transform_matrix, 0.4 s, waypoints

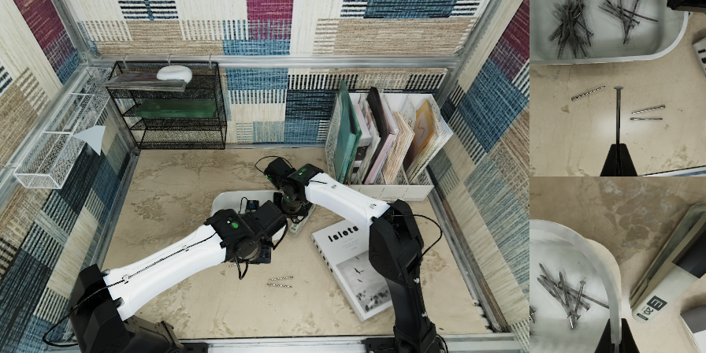R 372 -17 88, 23 7 -97, -7 -99 -9, 5. L 214 82 162, 32 -9 -94, -11 -99 6, 2. Camera -112 62 886, 62 -2 -78, -2 -100 0
right matrix: 0.971 -0.071 0.228 0.372 -0.089 -0.993 0.072 -0.017 0.221 -0.090 -0.971 0.088; gripper: 0.005
left matrix: 0.942 -0.113 0.317 0.214 -0.088 -0.992 -0.092 0.082 0.325 0.059 -0.944 0.162; gripper: 0.002

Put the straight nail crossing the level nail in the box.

right matrix: 0.972 -0.006 0.233 0.372 -0.036 -0.991 0.126 -0.013 0.230 -0.131 -0.964 0.098; gripper: 0.000
left matrix: 0.901 -0.237 0.363 0.330 -0.192 -0.969 -0.157 0.132 0.389 0.071 -0.918 0.163; gripper: 0.000
